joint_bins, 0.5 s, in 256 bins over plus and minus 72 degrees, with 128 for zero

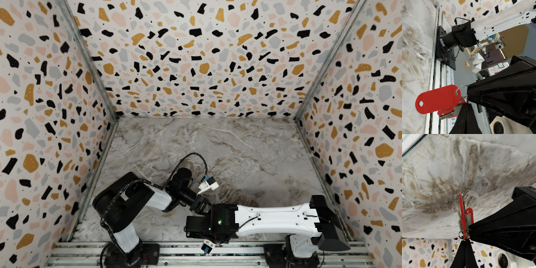R joints 85 96 78 -77 32 -62, 110 -31 145, 52 -12 -85, 47 86 17, 2. L joints -41 99 28 47 80 -42, 114 -10 128, -53 -85 -7, -38 17 91, 2. Camera -121 57 875, 64 -1 -76, 0 -100 2

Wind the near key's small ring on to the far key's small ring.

128 128 128 128 128 127 0 128 128 128 129 128 128 0
